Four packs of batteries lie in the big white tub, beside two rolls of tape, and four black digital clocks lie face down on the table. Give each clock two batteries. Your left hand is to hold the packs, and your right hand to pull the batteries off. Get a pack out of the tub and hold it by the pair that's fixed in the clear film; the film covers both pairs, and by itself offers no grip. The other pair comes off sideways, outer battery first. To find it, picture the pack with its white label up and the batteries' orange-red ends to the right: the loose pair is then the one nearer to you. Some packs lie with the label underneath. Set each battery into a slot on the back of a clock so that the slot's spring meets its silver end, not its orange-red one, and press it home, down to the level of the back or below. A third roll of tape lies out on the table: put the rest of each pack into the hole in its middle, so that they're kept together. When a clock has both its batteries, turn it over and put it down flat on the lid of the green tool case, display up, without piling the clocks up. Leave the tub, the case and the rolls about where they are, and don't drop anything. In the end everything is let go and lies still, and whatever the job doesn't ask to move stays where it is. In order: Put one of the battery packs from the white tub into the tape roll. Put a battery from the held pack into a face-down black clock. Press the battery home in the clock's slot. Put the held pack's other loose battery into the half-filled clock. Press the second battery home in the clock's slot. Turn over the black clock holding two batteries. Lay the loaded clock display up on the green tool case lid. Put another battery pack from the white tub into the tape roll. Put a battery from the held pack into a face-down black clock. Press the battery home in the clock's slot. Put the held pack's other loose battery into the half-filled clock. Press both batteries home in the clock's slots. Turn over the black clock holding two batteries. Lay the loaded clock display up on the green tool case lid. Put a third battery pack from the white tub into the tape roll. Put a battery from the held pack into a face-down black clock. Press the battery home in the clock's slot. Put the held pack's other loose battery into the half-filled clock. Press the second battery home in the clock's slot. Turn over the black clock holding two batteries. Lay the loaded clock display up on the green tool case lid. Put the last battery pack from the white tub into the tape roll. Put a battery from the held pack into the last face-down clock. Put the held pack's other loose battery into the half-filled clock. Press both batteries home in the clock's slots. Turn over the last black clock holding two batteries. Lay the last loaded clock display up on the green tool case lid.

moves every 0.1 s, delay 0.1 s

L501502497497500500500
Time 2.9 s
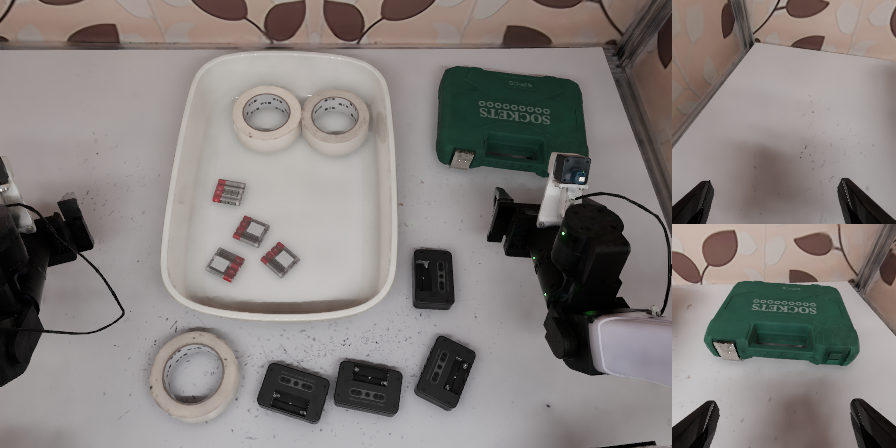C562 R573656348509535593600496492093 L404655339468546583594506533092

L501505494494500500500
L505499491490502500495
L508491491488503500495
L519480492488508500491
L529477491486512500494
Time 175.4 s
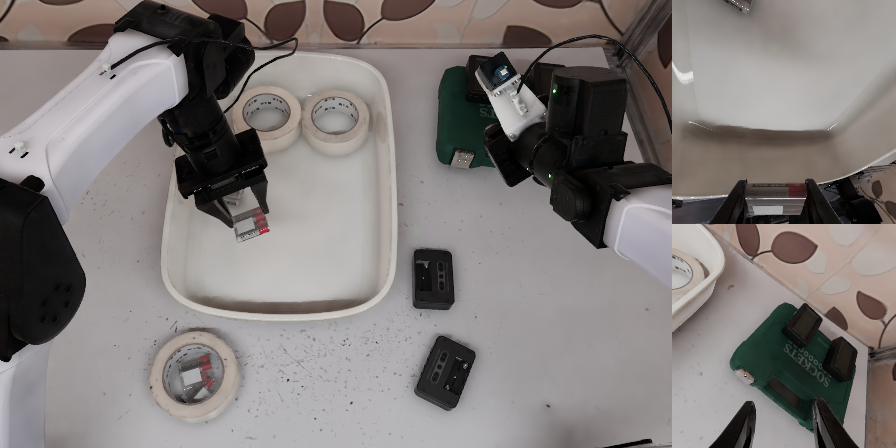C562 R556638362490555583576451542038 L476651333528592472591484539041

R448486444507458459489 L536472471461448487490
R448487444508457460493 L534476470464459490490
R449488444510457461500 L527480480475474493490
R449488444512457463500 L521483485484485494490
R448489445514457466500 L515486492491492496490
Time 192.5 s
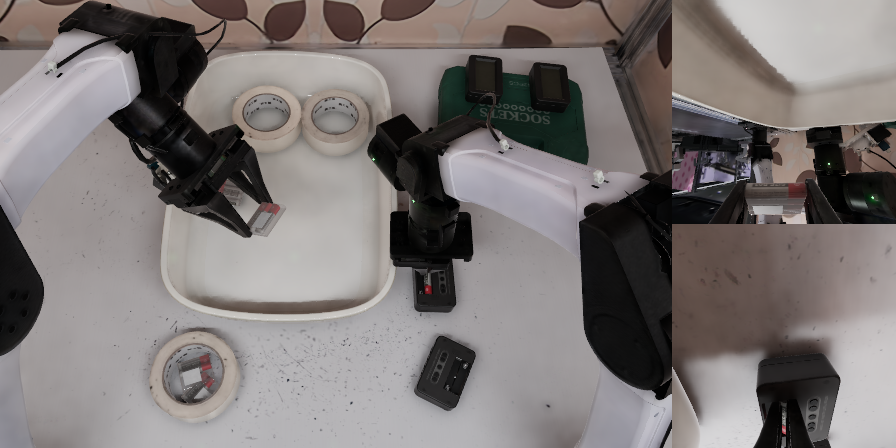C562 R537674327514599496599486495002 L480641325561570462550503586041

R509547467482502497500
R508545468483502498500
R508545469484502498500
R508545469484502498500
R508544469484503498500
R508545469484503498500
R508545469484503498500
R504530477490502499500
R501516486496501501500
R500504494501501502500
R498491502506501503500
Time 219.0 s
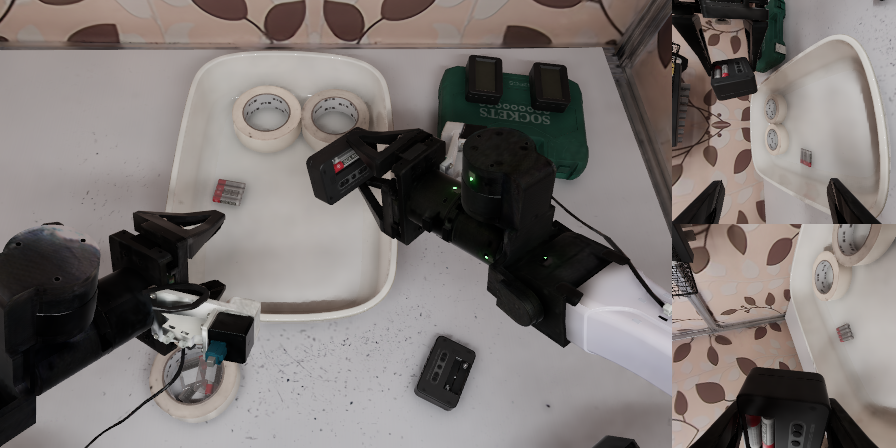C562 R508624338434533568516594470056 L477621310557542571495588453076

R463479499512493524490 L517467532531500489500
R471478492511493518490 L516480531520499492500
R478475489510494514490 L515493527511499496500
R487468492510496511490 L512499519506499497500
R492467496510497510490 L508496513504499497500
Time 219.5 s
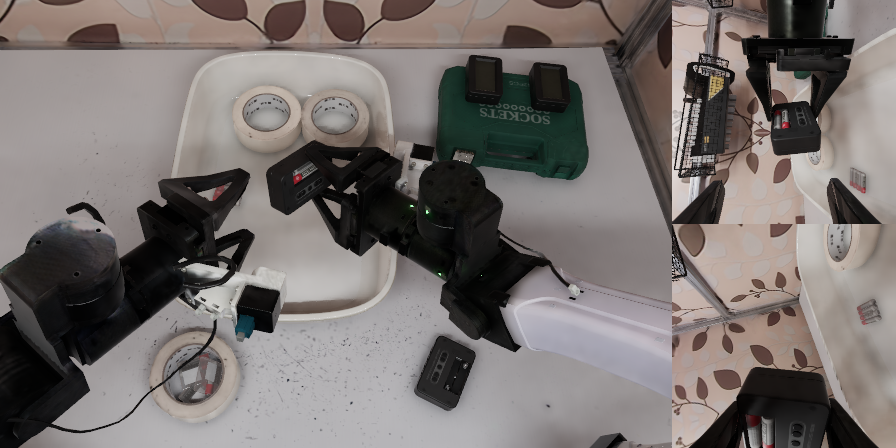C562 R497630337426521564503596471056 L483617320560522577498596474076

R495470498509498508490 L504491508505499496500
R495473498508498507490 L503490506504499497500
R496474498508499507490 L502490505504499497500
R496475498508499506490 L501491505504499497500
R496477498507499506490 L501491505504499497500
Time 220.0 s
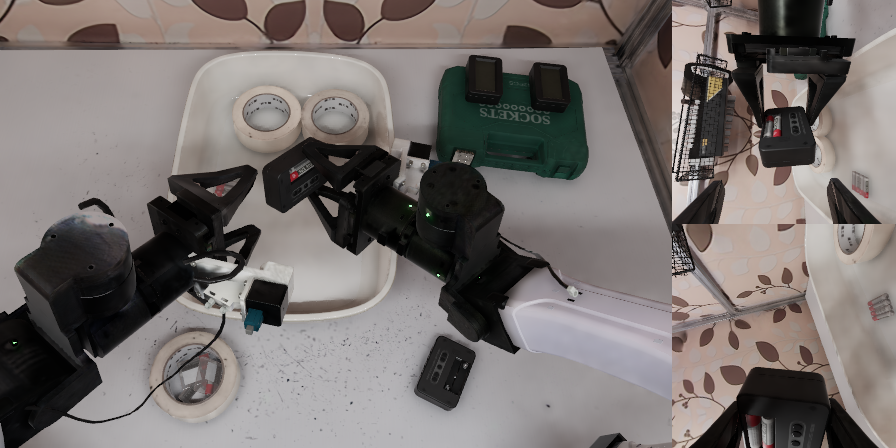C562 R496628337425518564500596473056 L484618321560521577499597475076

R497481498506499505490 L501491505503499497500
R499485499505499503490 L501493504503499498500
R500489499503500502490 L500495503
R500493499 L500496503
R501495500 L500498502
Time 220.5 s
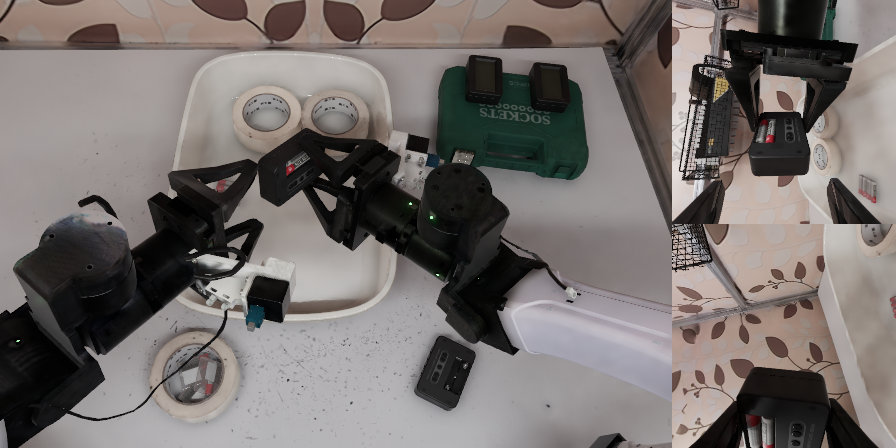C562 R495623337424511564496597478056 L484616322560518578501597477076

R501496500
R501498501
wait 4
L502500501499501499500
L505499503
L509500508499502498500
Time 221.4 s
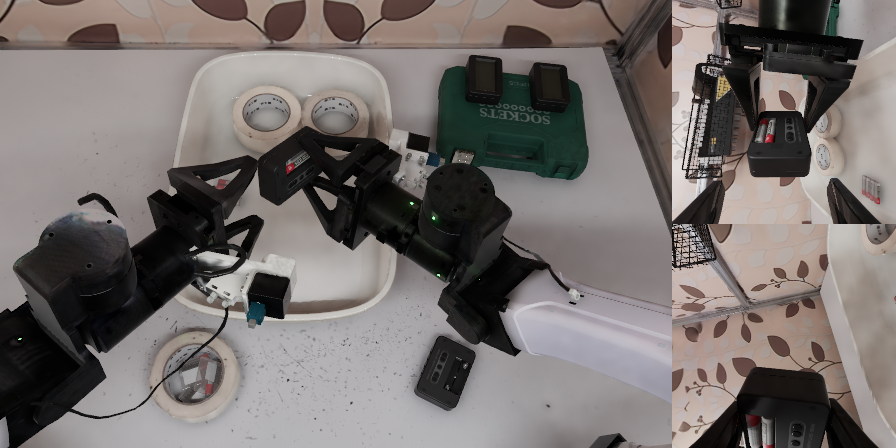C562 R495622336424510564495598479055 L484616323560517578501598478076

L514501511498503497500
L515503514498503497500
L516502514499502497500
L513501510499502497500
L511501506499502497500
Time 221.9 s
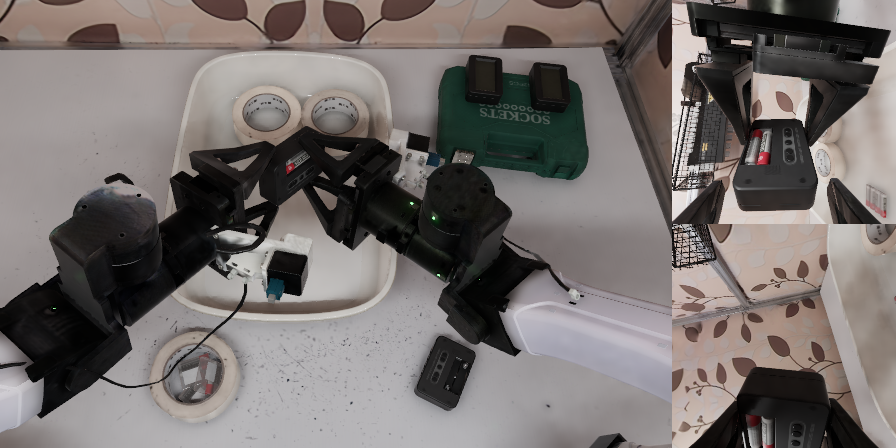C562 R495622336424510564495598479055 L488618328560519578500597476076

L507499501499502497460
L505499499499502498460
L504498498499502498472
L504498498499502498477
L504498497499502498477
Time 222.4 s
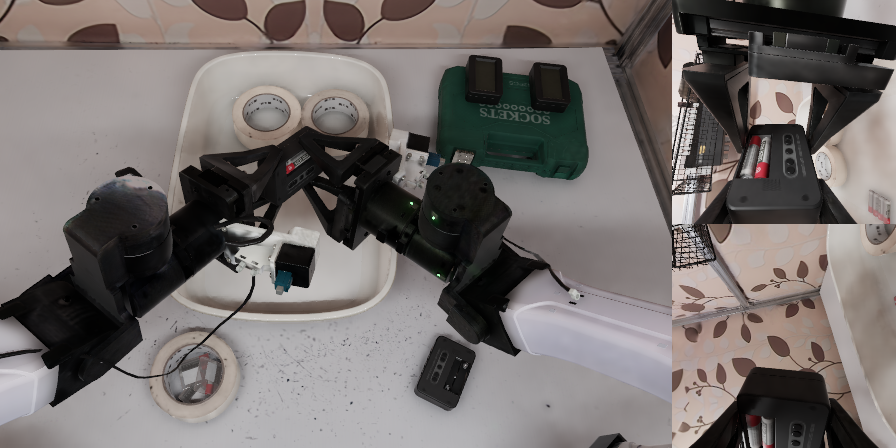C562 R495622336424510564495598479055 L489619331560519578501597476054

L504498497499502498476
R500500500500500500538 L504498497499502498490
R500500500500500500538 L503498498
R500500500500500500528 L503498498
hold
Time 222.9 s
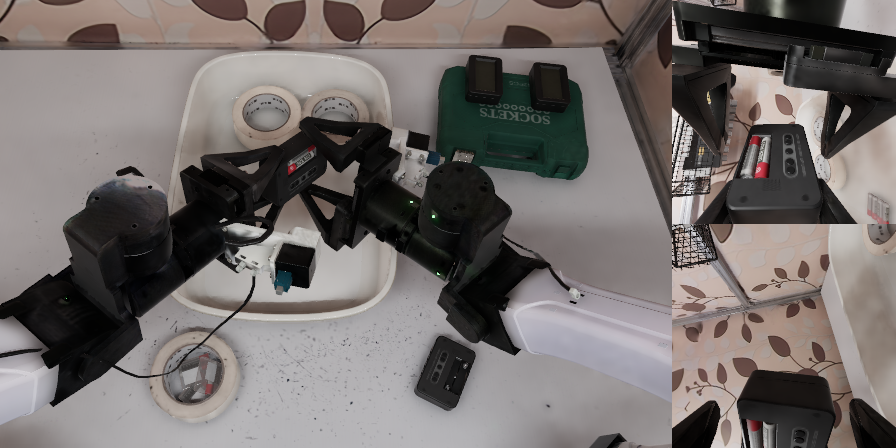C562 R495622337424510564495598479091 L490618330561519577502597475054

R500502499
R500502499
R500502499
R500502499 L499500501497498497490
R500502499499501499500 L499500501494497493490
R500502499499503498500 L499500501485495483490
